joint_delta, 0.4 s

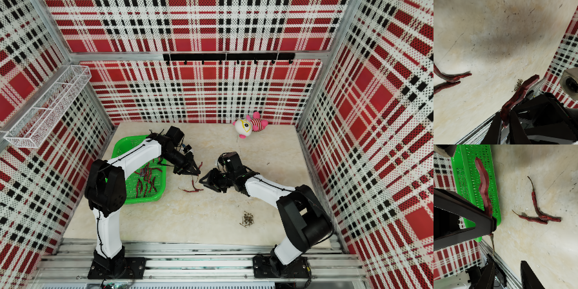R joints 31 91 50 -3 -37 56, 295 -16 122, 19 81 -56, -7 -55 -83, 26. L joints -25 117 95 -56 44 -34, 344 17 128, -15 -69 -71, 12 -73 68, 8. Camera -127 -70 878, 64 0 -77, 0 -100 0

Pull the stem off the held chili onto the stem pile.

R517545554496498524499 L500500500500500500498
